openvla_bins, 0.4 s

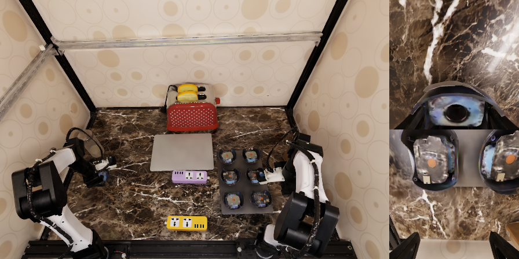R 346 215 813, 5 61 79, -1 -79 61, 86. L -438 224 961, 17 54 83, 43 71 -55, 72. Camera 903, -3 -61 -79

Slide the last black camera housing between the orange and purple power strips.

128 128 128 128 128 128 239 162 139 119 127 131 131 183
